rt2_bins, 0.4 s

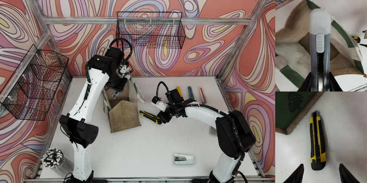R 367 -77 71, 30 42 -86, 81 -59 -1, 63. L 400 149 283, 33 -13 -94, -44 -90 -2, 28. Camera -117 60 888, 63 0 -77, 0 -100 0

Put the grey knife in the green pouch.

0 128 128 128 128 128 128 77 135 136 126 127 129 133 255
